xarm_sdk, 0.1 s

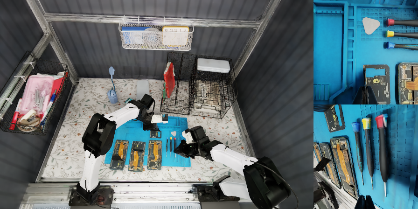R 204 -115 55, 17 64 -75, -16 -73 -66, 0. L 348 -8 52, -6 -50 -86, -100 5 4, 1. Camera -95 23 932, 57 -4 -82, -3 -100 3
right.set_servo_cartesian([204.2, -114.6, 54.5, -138.4, -1.0, -13.3])
right.set_gripper_position(0)
left.set_servo_cartesian([348.5, -8.5, 52.0, 177.2, -30.3, -91.7])
left.set_gripper_position(11)

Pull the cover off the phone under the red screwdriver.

right.set_servo_cartesian([204.0, -115.0, 54.6, -138.3, -0.8, -13.4])
left.set_servo_cartesian([348.3, -8.0, 50.9, 176.8, -29.8, -91.5])
left.set_gripper_position(294)
